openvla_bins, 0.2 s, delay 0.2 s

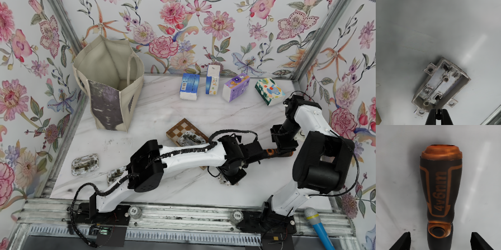R 371 90 881, 0 58 81, 10 81 -58, 62. L 162 194 827, 15 48 87, 57 67 -47, 7. Camera 859, 0 -55 -83

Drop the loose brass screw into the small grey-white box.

128 128 128 128 128 128 165 128 128 127 128 128 128 15
